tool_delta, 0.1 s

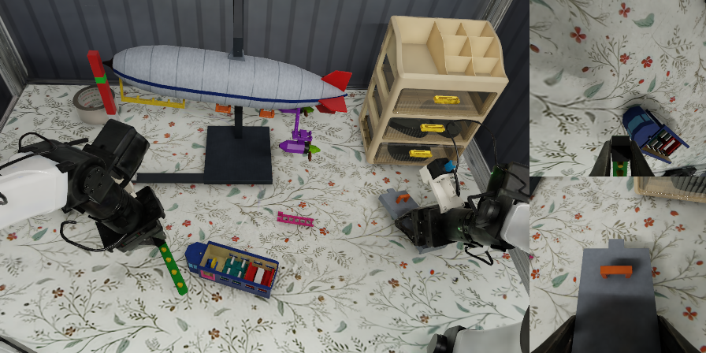R 324 638 419, -36 74 56, 92 19 34, 66. L -159 615 354, 31 94 14, 81 -34 47, 15. Camera 696, 4 78 63, 100 -5 0

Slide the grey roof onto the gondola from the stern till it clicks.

R510451481524496522489 L498553488468498495485
